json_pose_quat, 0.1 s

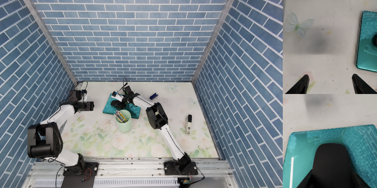R 474 134 33, 19 73 -66, 96 -27 -3, 57. L 397 337 112, 57 0 -82, 0 -100 0, 73. Camera -127 -58 886, 64 -1 -77, -1 -100 1
{"right": {"position": [0.474, 0.134, 0.033], "rotation": [0.260, -0.728, -0.546, -0.323], "gripper": 0.057}, "left": {"position": [0.397, 0.337, 0.112], "rotation": [0.000, -0.954, -0.002, -0.299], "gripper": 0.073}}

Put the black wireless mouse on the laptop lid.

{"right": {"position": [0.479, 0.141, 0.034], "rotation": [0.252, -0.723, -0.547, -0.339], "gripper": 0.024}, "left": {"gripper": 0.074}}
